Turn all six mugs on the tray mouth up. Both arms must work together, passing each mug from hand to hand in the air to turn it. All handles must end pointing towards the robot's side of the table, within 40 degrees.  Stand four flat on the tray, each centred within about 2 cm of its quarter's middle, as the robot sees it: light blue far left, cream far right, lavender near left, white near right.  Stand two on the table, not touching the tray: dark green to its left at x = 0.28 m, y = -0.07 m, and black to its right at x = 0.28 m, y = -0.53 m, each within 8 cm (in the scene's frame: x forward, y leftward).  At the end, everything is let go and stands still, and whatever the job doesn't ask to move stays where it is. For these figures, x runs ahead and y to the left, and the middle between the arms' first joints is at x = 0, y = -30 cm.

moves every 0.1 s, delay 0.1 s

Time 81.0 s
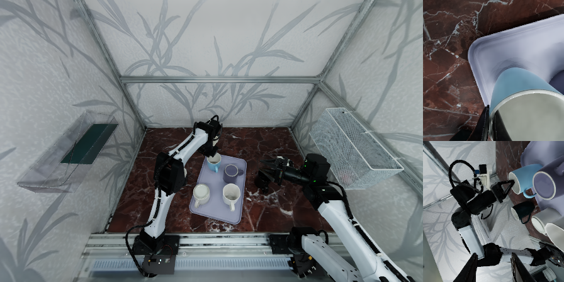C550 R555635330416522549498590456037 L499675366503599511587503450005

L500516502
L500516502
L501517502
L501516502498501500524
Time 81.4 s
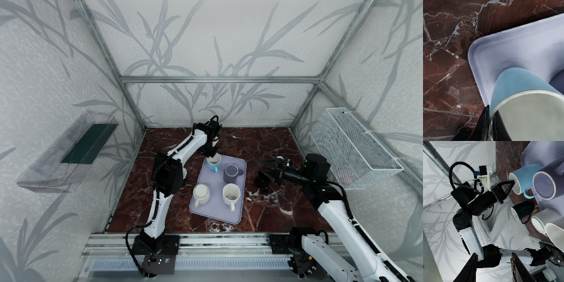C550 R555635330416522549498590456037 L498675366504599512586503450005

L501515503498501500524
L500511502498501500517
L499507500497501501500
L499499499497501501500
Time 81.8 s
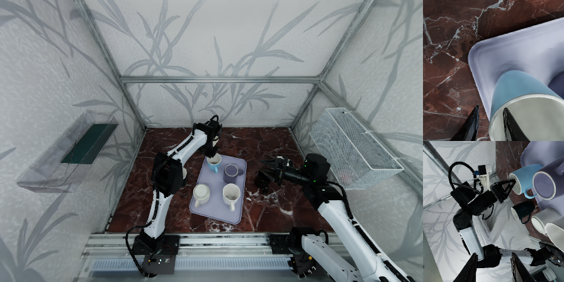C550 R555635330416522549498590456037 L499675367505599514586503450028

L498492499497501501500
L498486498496501502500
L497485496495501502500
L501488489494501503500
